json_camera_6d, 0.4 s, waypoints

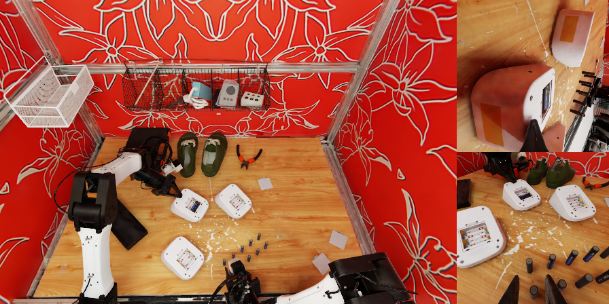R 11 363 738, -38 -40 83, 91 -30 28, 25. L -192 167 932, 70 57 43, 64 -24 -73, 0. Camera 873, 0 -67 -75
{"right": {"position": [0.011, 0.363, 0.738], "rotation": [-0.137, -0.867, -0.479, 0.914, -0.297, 0.277], "gripper": 0.025}, "left": {"position": [-0.192, 0.167, 0.932], "rotation": [0.312, -0.786, 0.534, 0.639, -0.243, -0.730], "gripper": 0.000}}

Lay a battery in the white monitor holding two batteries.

{"right": {"position": [0.012, 0.373, 0.752], "rotation": [-0.094, -0.803, -0.589, 0.922, -0.293, 0.252], "gripper": 0.026}, "left": {"position": [-0.199, 0.182, 0.939], "rotation": [0.325, -0.757, 0.568, 0.679, -0.231, -0.696], "gripper": 0.000}}
